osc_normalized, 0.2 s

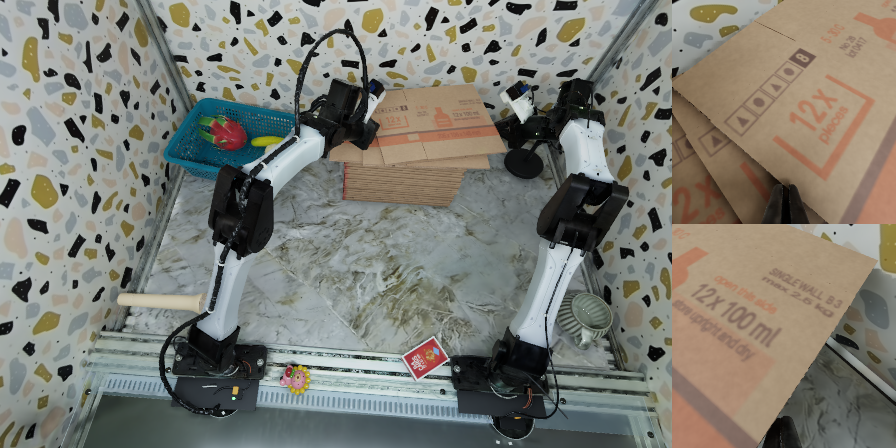R 589 -342 170, 56 60 -56, 73 -68 0, 0. L 546 -11 193, 63 -52 -57, -64 -77 0, 0. Camera -146 49 859, 52 2 -86, 5 -100 1

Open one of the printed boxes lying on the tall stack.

[0.000, 0.010, 0.060, 0.124, -0.050, 0.061, 1.00, 0.001, -0.003, 0.000, -0.001, 0.001, -0.013, 1.00]
